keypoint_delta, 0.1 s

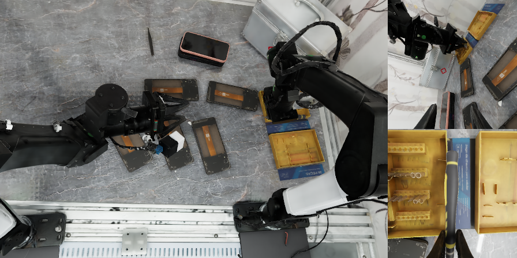R 342 657 301, 29 96 -1, 13 -5 -99, 12. L 60 572 258, 92 21 32, -4 88 -47, 42. Camera 707, 14 93 35, 99 -15 0

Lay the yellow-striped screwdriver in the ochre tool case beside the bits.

R512492511492500499490503524 L500500500500497502500505498
